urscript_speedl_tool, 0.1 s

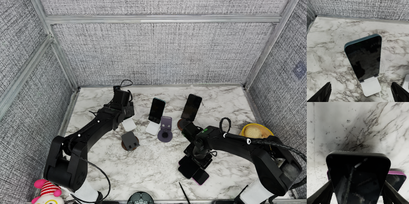R 199 856 350, -1 100 3, 70 3 -71, 72. L -175 727 573, -16 67 72, 98 5 17, 90. Camera 896, 0 77 64, 100 1 0

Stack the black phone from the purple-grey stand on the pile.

speedl(in_tool([0.001, 0.013, 0.032, -0.10, -0.02, -0.01]), a=5) # right
rq_move(99) # right
speedl(in_tool([0.000, 0.000, 0.000, 0.00, 0.00, 0.00]), a=5) # left
rq_move(4) # left
